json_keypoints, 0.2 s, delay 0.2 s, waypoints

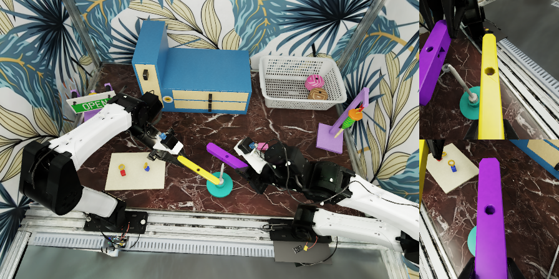R 127 -89 205, 43 63 -65, 83 -55 1, 24. L 139 84 204, -38 -79 -48, -86 50 -14, 17. Camera -173 6 848, 52 0 -86, 4 -100 2
{"right": {"points": [75.3, -164.7, 282.6, 108.8, -77.1, 204.6, 145.2, -101.4, 205.3]}, "left": {"points": [184.8, 179.2, 261.0, 122.8, 93.6, 201.2, 154.8, 75.0, 206.3]}}

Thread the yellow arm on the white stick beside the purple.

{"right": {"points": [71.7, -160.9, 274.5, 111.0, -75.2, 199.6, 128.2, -85.5, 199.6]}, "left": {"points": [180.3, 182.5, 255.8, 118.0, 95.8, 200.1, 135.3, 85.8, 199.9]}}
